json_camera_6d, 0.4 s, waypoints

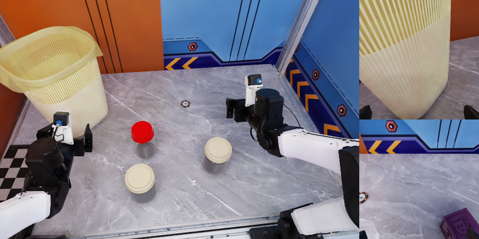R 210 -66 776, -13 -49 86, 99 -9 9, 93. L -331 22 700, -14 -66 74, 97 6 24, 93. Camera 714, 1 -63 -78
{"right": {"position": [0.210, -0.066, 0.776], "rotation": [-0.035, -0.868, -0.495, 0.991, -0.093, 0.093], "gripper": 0.093}, "left": {"position": [-0.331, 0.022, 0.700], "rotation": [0.205, -0.751, -0.628, 0.969, 0.064, 0.240], "gripper": 0.093}}

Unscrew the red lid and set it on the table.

{"right": {"position": [0.058, -0.036, 0.735], "rotation": [-0.338, -0.891, -0.305, 0.842, -0.431, 0.325], "gripper": 0.093}, "left": {"position": [-0.298, 0.004, 0.624], "rotation": [0.456, -0.535, -0.711, 0.889, 0.300, 0.345], "gripper": 0.093}}
